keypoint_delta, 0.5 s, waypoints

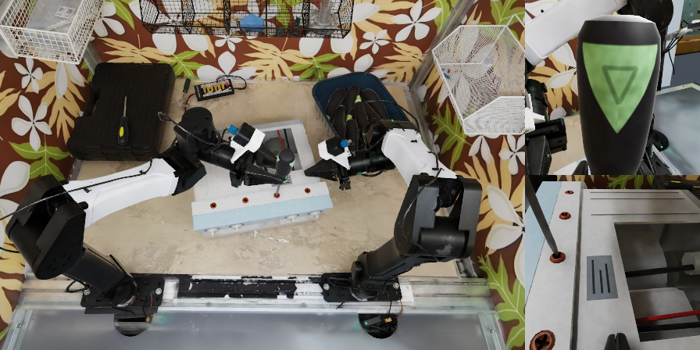R 126 653 361, -93 37 -4, -5 -3 100, 0. L 43 538 296, 93 0 -37, -37 1 -93, 29. Camera 834, 1 88 48, 100 -1 0

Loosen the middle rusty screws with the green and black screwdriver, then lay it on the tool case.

R501510497507514493507515493 L501514501510501527488502473
